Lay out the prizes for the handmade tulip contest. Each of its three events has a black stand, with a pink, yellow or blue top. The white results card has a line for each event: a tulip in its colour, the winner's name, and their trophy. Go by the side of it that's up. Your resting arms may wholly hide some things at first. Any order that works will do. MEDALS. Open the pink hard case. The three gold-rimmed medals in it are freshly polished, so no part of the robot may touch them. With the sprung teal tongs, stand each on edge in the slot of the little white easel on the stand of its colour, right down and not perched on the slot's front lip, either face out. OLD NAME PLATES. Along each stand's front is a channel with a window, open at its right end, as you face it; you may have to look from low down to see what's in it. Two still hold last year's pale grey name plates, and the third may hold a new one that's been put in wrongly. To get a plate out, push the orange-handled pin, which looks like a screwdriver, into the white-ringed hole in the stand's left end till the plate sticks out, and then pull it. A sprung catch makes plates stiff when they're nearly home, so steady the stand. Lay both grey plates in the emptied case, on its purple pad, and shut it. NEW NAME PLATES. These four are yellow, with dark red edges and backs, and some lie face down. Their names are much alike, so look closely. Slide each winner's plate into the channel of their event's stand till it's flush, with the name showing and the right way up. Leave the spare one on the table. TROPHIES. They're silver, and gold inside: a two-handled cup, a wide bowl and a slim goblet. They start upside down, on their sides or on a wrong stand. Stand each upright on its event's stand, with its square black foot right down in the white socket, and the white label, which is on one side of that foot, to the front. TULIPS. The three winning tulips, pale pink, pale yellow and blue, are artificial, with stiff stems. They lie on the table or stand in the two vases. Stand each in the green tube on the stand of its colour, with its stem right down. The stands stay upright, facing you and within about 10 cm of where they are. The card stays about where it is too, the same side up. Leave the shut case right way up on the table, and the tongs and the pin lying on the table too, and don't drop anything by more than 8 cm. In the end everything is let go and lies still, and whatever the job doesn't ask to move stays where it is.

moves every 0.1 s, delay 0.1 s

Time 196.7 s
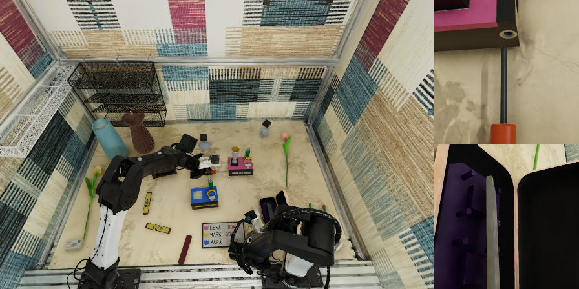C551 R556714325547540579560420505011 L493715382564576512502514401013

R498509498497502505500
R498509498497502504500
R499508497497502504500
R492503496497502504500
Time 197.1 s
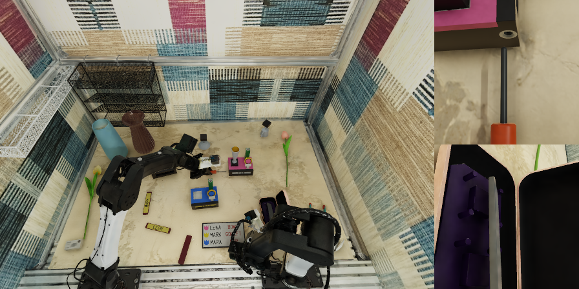C551 R556714325547540579561421504010 L493715382564576512502514401013

R486498496497501504500
R479491497496500505500
R478482498495497503500
R488474504492491503500
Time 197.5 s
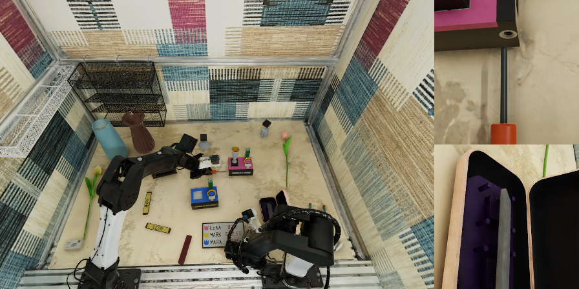C551 R551713325545544578566425504010 L493715382564576512502514401013

R496469510489485502500
R501470518486479501500
R500475523484474497500
R494481528482469494500
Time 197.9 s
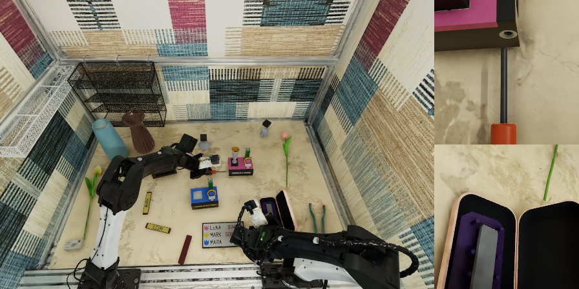C551 R550703329531554578577437512010 L493715382564576512502514401013

R486482532482464496500
R480482538483460499500
R471476544486457505500
R464473548490455509500
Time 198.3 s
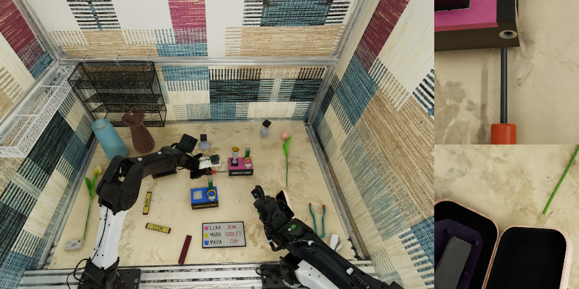C551 R556699339518571569572443540010 L493715382564576512502514401013

R463475550492456512500
R465478549493458513500
R468479549494460514500
R470481548496462514500
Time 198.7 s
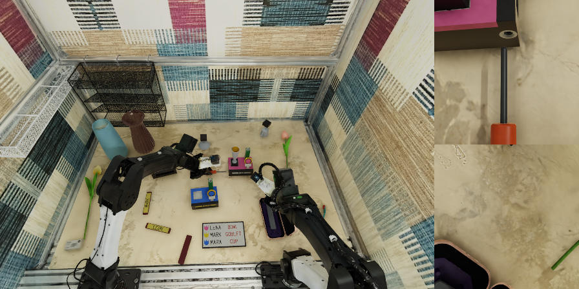C551 R553698352495582557563458566010 L493715382564576512502514401013

R474486546495463514500
R476495539493465514500
R479501535492466514500
R480507530491467514500
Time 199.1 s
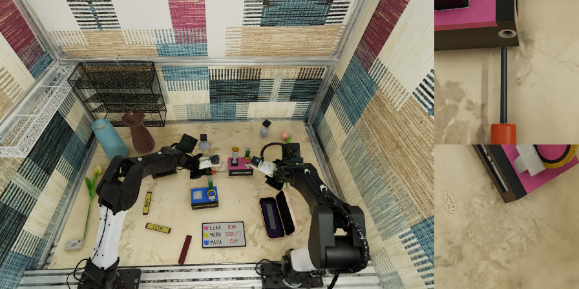C551 R551698368471585544546472584010 L493715382564576512502514401013

R481511526491468514500
R483516520490470514500
R484517512490473514500
R486513505492478513500
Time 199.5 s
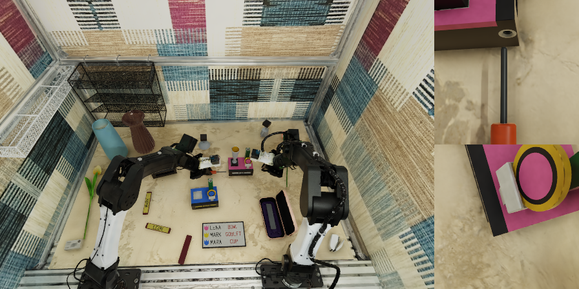C551 R549705380455586524525486596010 L493715382564576512502514401013

R486510499493481512500
R487507497495485511500
R488505498496487510500
R490504497496489509500
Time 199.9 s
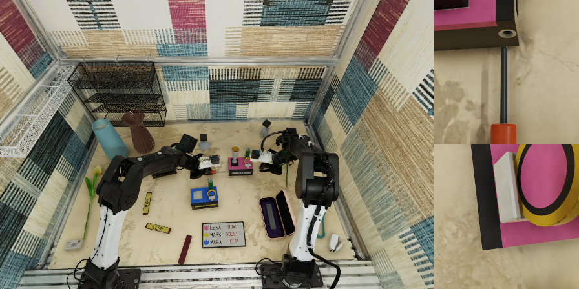C551 R548712382447584510510495599010 L493715382564576512502514401013

R491502498496491508500
R491501498497492508500
R491502498497493508500
R491502498496494508500
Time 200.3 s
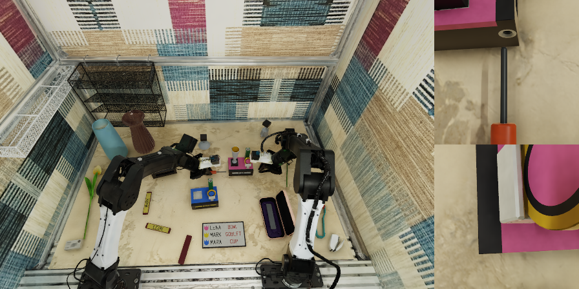C551 R548715383445583504503498600010 L493715382564576512502514401013

R492502498496494508500
R492499497497496507500
R492496496498497507500
R492493496498498507500
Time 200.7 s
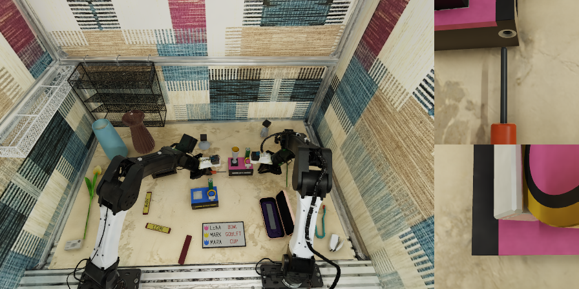C551 R548717383444583500500500600010 L493715382564576512502514401013

R492493496499498506500
R492494497499498506500
R492494497499498506500
R493494498499499506500
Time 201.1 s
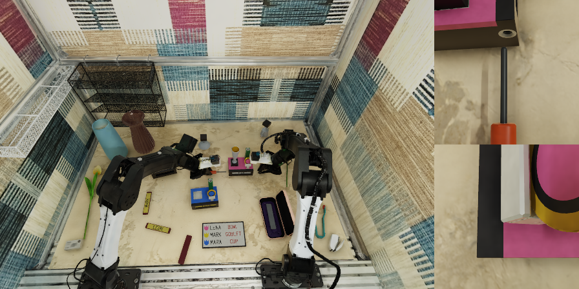C551 R547717383442582499499500600010 L493715382564576512502514401013

R495496499499499504500
R497499499
hold
hold
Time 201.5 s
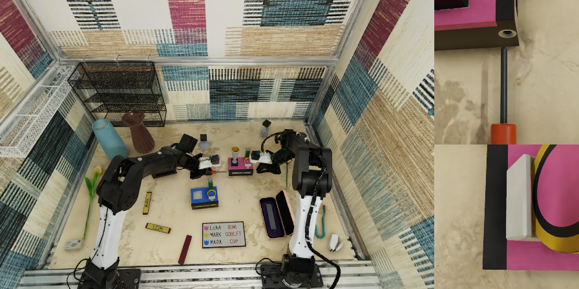C551 R545715383439579498498500600010 L493715382564576512502514401013

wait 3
R498501500 L501500499
R495501499 L502500499
R492501498 L503499498
R493501498 L503499499
R491501498 L502499499
R488500498 L502499500
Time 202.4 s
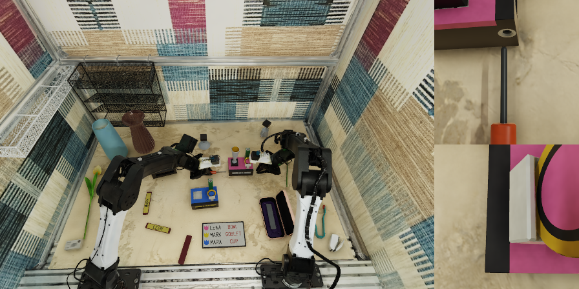C551 R545716382439579498498502600010 L493715381564576512503513401013

R489500499 L502499500
R492498500 L502499500
R495497501 L502499500
R496497501 L502499500
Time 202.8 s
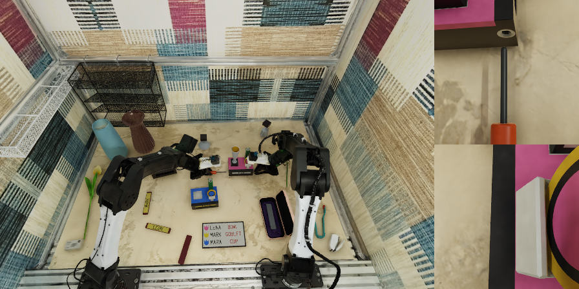C551 R543717382439579497498502600010 L493715381564576512503513401013

R496497500 L502499500
R497497500
R497496500
R498494502
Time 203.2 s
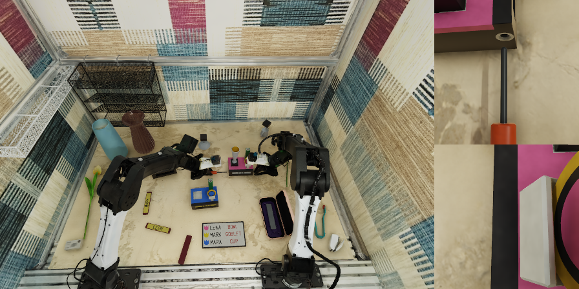C551 R542718381439579496498503600010 L493715381564576512503514401013

R499493503
R500493502
R500495501
hold
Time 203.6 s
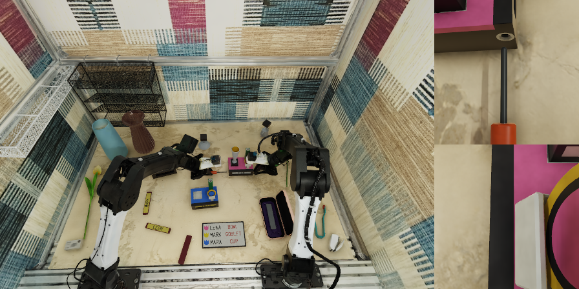C551 R542716382439579498498501600010 L493715381564576512503514401013

hold
R500502499
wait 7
L502500500
R499502500 L505500499
R499501500 L507500499
L509500500
L510500501
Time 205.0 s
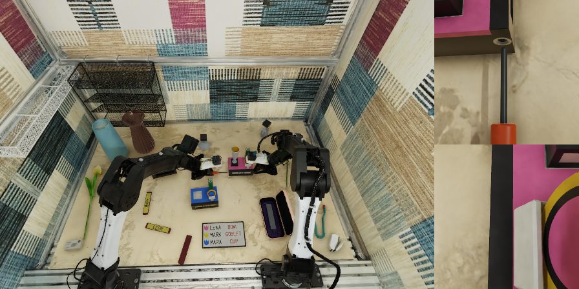C551 R542715382439579498498500600010 L495715381564576512502514401013

L511499503
L514499505
L517499505
L521500504
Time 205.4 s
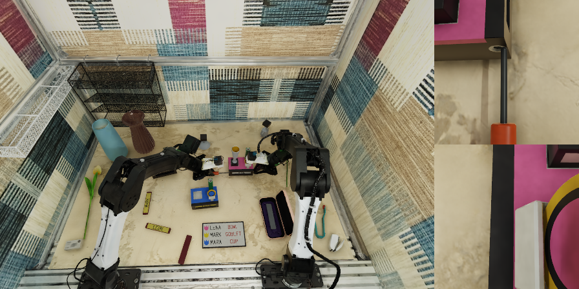C551 R542716382439579498498501600010 L496715381563577512503513401013

L524500502
L527499500501501498490
L525498500
L517498502
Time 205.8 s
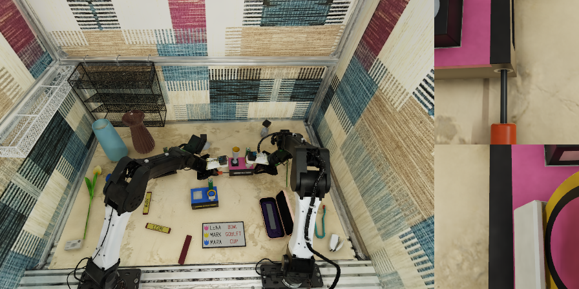C551 R542716382440580499498501600010 L500715381562578513504514401013

L512499503
R498500499499499501489 L508499503
R498500499499499501489 L506498504
L506499504
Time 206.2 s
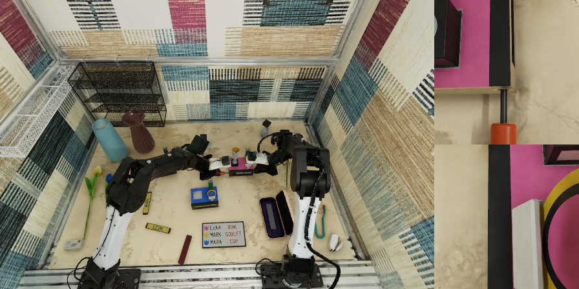C551 R542716382440580498498501600003 L502715381561578513504514401013

L507498503501501497490
L507498503501501497490
R499501500 L502498503501501497490
R499502500 L498498504501501497490
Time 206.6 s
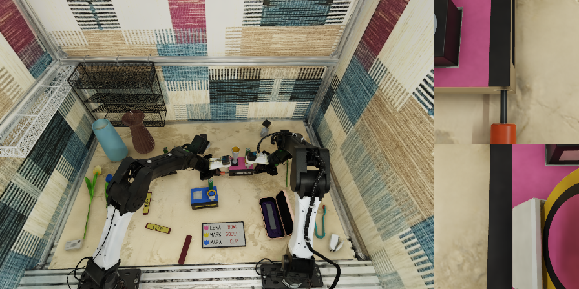C551 R542716382440580498498501600003 L503715381561578513504514401013

R499502499 L491498503501501497490
R499502499 L485498502
L487499499
L483499498
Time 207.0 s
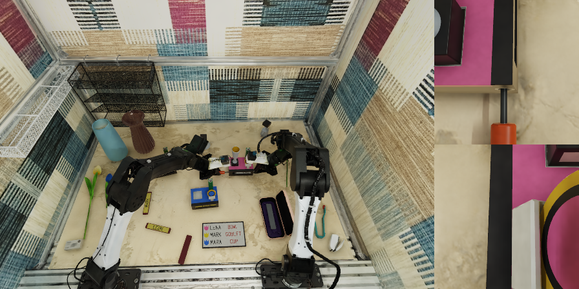C551 R542716382439579498498502600003 L502716382564576513504514401013

R501502500 L480497497
R501502500 L477497497
R501502500 L478496496
R501502500 L478496496500499503490
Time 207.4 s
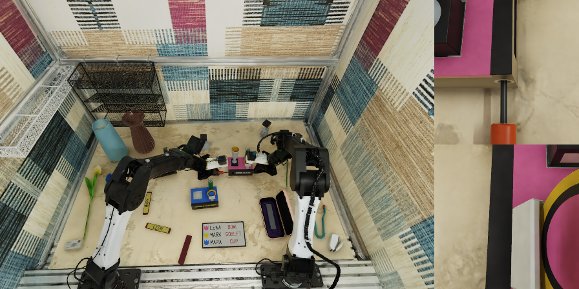C551 R541716382439579497498502600003 L500716382566574512503514401013

R501502500 L478496496500499503490
R501501500 L477496496500499504490
R502501500 L476496496500499504490
R501501500 L477496496500499504490
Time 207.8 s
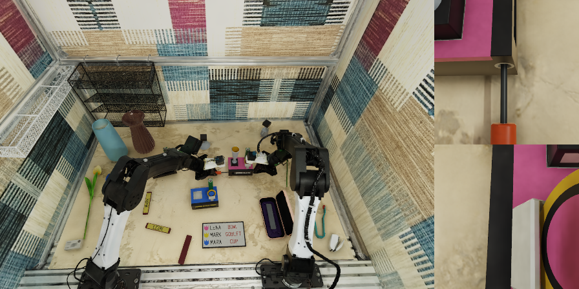C551 R541716382439579497498502600003 L498716382566574512503514401013

R501501500 L479496496500499503490
L481495496500499503490
L483495496500498503490
L484495496500498503490
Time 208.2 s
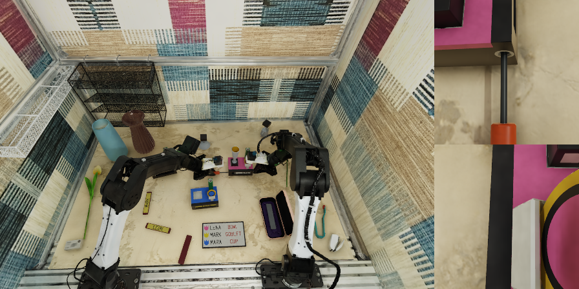C551 R541716382439579497498501600003 L496717382566574512502514401013

R501501500 L485495496500498503490
L486495496500498503490
L488495498500499503490
L492497498
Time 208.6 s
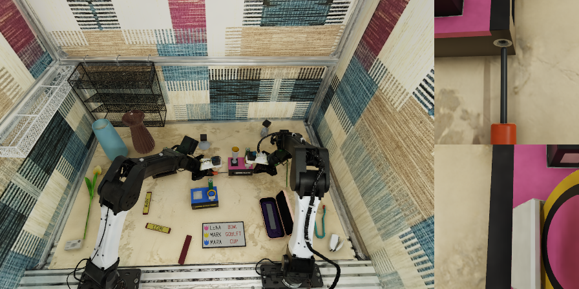C551 R541716382439579497498501600003 L494716381565575513503514401013

L496500498
L498503497
L499503497
L500502498
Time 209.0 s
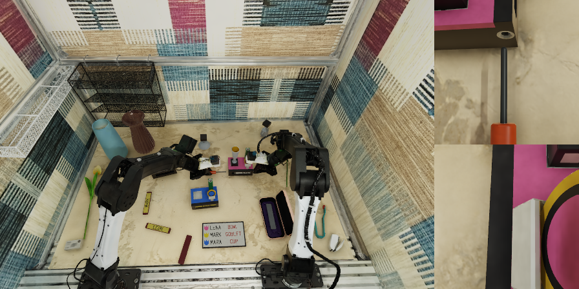C551 R541716382439579497498501600003 L492715381564576513503515401013

hold
hold
hold
L502486502506501502490
R501500500 L502472503511501504490
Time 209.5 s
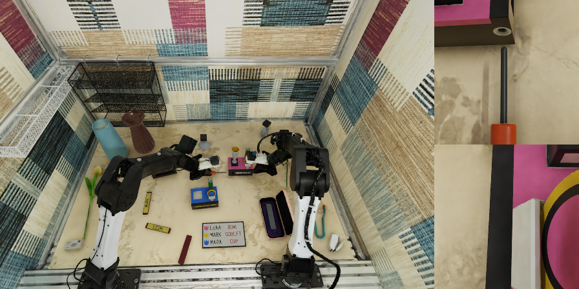C551 R541716382439579497498501600003 L492715381563576513503514401013

L505463506515501505490
L510459507517502504490
L525477505512502503490
L534494505506501502490
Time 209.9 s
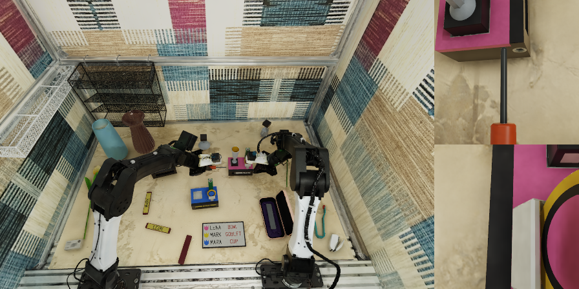C551 R541716382439579497498501600003 L494704382561576523501529404013

L532502506503500501490
L530511507
L525519506498497502490
L524520506498497502490
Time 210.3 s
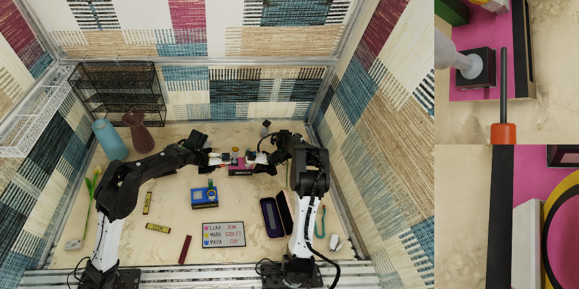C551 R541716382439579497498501600003 L504702383561575526498533406013

L519516505498497501490
L517514504498498500490
L515514505498498500490
L514516506
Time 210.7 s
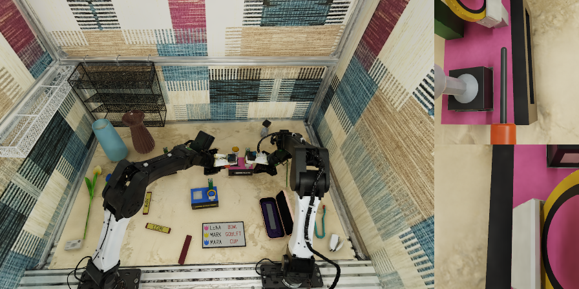C551 R541716382439579497498501600003 L508703383560575526499533406013

L512516504
L509517502
L507518503
L506519504
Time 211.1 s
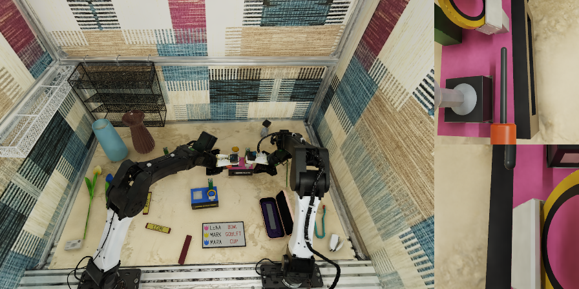C551 R541716382439579497498501600003 L510705383560576526499533405013

L506522504
L506520504
L506518504
L505516504
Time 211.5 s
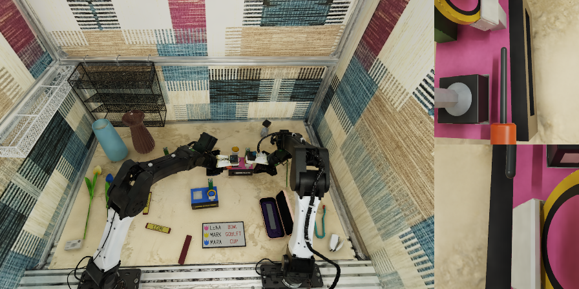C551 R541716382439579497498501600003 L510707383560576525499532405013

L505516504
L505516503
L505516503
L504514502
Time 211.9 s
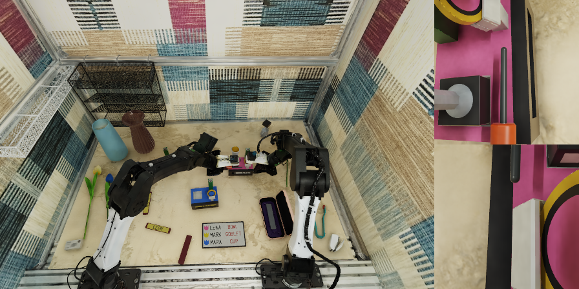C551 R541716382439579497498501600003 L510708383560576525499532405013

L504507502
L502505500
L501505499
L499505498
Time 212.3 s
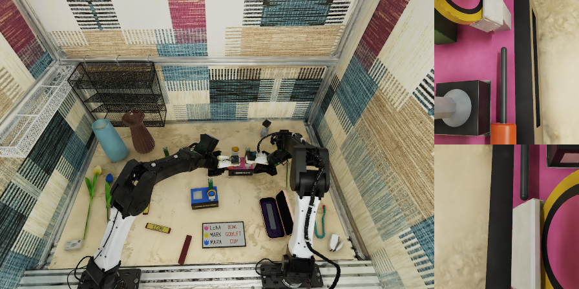C551 R541716382439579497498501600003 L511709384561575526501533405013

L499505498
L499505498
L499504498
L498504498
L497504498
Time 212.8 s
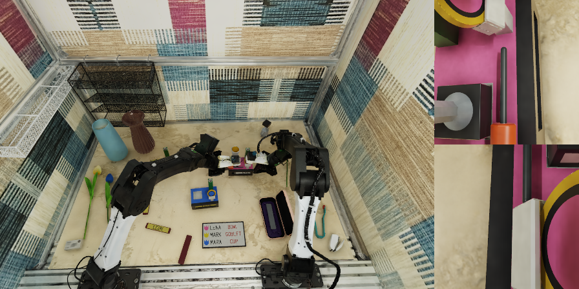C551 R541716382439579497498501600003 L512709385561575526501533406013

L497504498
L498504497
R500500500500500500509 L498504498
L497504498
L498504498
L498504498
L498504498
R506500500 L498504498
R512500500500501500500 L498504498
R515500500 L498504498
